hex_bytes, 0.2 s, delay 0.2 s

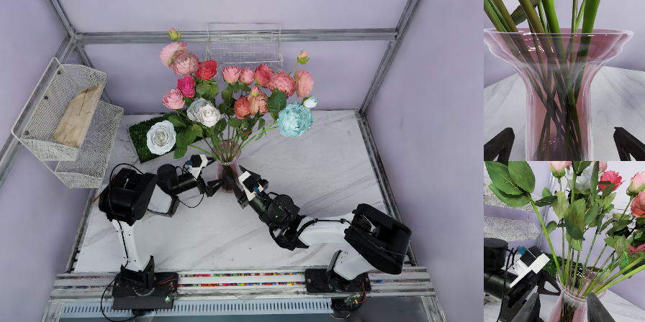R -24 738 451, -64 -16 75, 76 -20 61, 41. L -91 862 545, 90 4 42, 42 0 -91, 94. Camera 994, -1 83 56, 100 1 0

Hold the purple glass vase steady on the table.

80080080080080080092C7F980584B7F28117F7000
